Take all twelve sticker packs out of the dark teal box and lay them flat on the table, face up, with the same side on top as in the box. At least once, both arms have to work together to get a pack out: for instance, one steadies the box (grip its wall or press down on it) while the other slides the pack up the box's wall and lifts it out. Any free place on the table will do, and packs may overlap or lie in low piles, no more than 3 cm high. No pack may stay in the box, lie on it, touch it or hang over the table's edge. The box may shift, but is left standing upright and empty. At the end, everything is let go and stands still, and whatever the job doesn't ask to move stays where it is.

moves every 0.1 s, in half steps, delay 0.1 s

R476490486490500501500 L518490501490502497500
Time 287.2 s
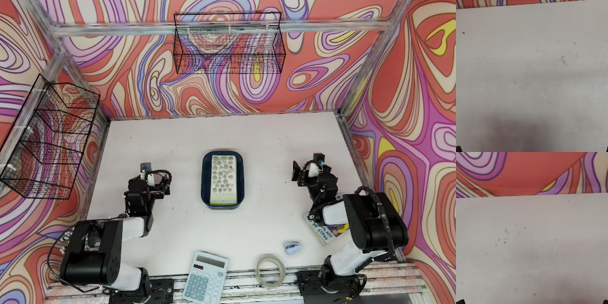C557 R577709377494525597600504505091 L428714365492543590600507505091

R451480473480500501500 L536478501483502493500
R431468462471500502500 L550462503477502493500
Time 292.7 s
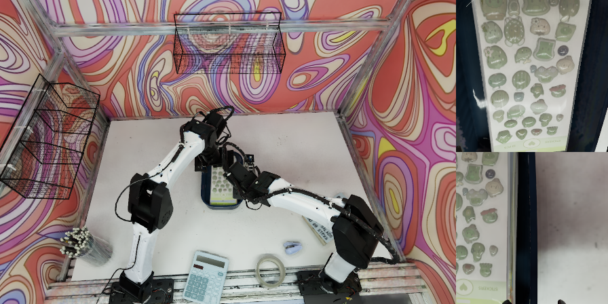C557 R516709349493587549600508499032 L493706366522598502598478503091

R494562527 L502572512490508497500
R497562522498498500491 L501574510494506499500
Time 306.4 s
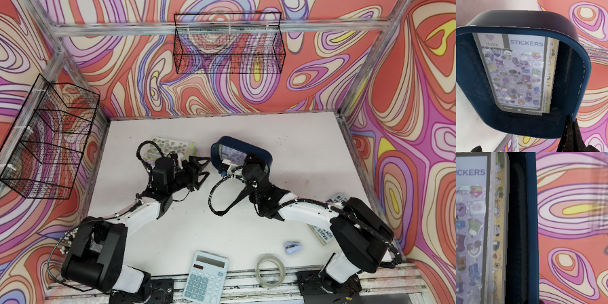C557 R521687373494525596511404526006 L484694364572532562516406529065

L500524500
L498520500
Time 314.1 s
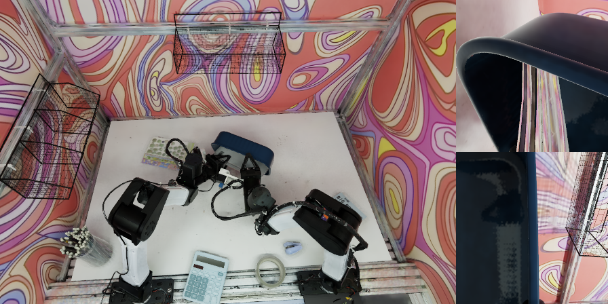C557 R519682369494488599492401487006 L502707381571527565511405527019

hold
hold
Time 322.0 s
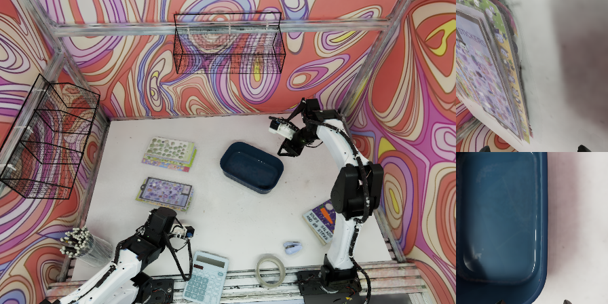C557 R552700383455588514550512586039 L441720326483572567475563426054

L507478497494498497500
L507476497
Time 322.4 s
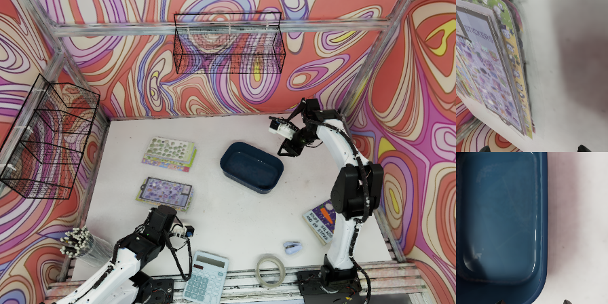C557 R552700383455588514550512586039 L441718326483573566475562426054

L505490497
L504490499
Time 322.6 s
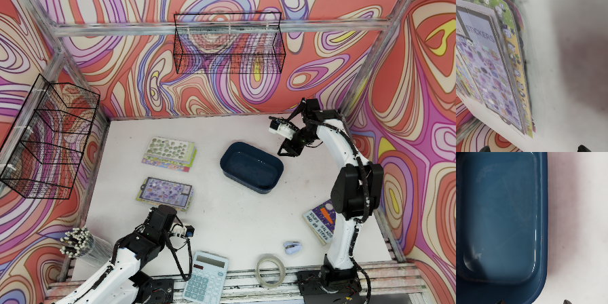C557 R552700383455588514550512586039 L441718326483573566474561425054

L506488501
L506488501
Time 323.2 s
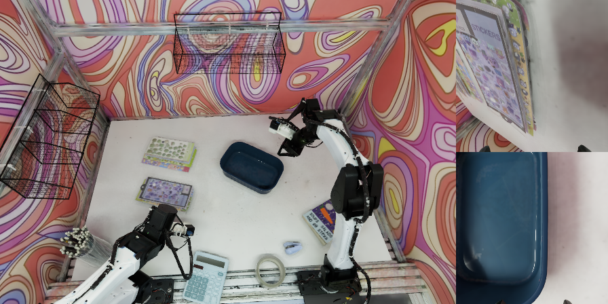C557 R552700383455588514550512586039 L441717326483574565476561425054

hold
hold
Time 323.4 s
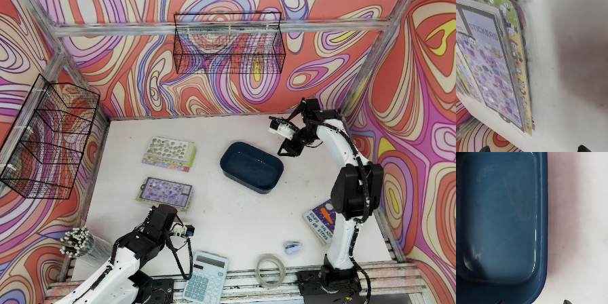C557 R552700383455588514550512586039 L441717326483574565476561424054

hold
hold
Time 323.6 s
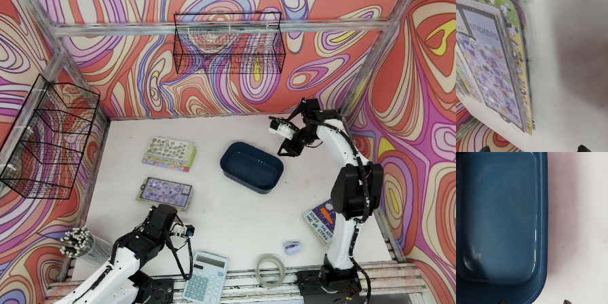C557 R552700383455588514550512586039 L441717326483574565476561424054

hold
hold
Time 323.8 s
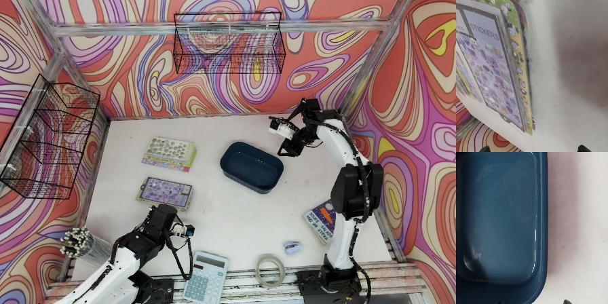C557 R552700383455588514550512586039 L441717326483574565476561424054

hold
hold
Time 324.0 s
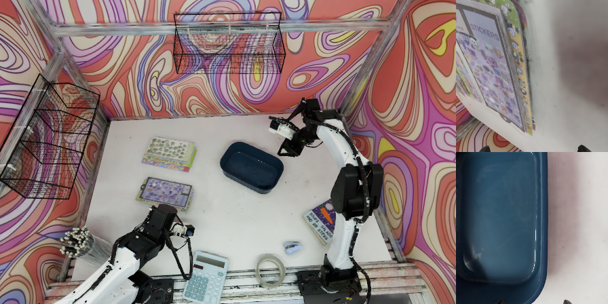C557 R552700383455588514550512586039 L441717326483574565476561424054

hold
hold
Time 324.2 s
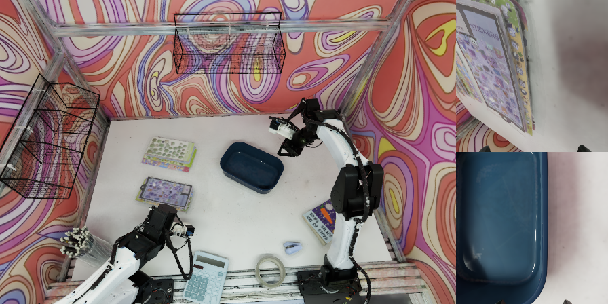C557 R552700383455588514550512586039 L441717326483574565476561424054

hold
hold
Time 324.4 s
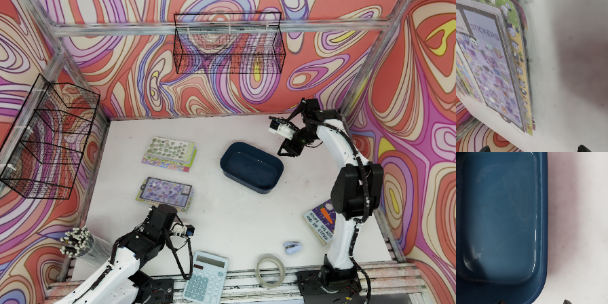C557 R552700383455588514550512586039 L441717326483574565476561424054

hold
hold
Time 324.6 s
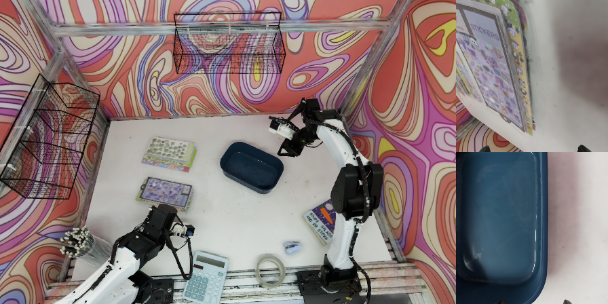C557 R552700383455588514550512586039 L441717326483574565476561424054

done
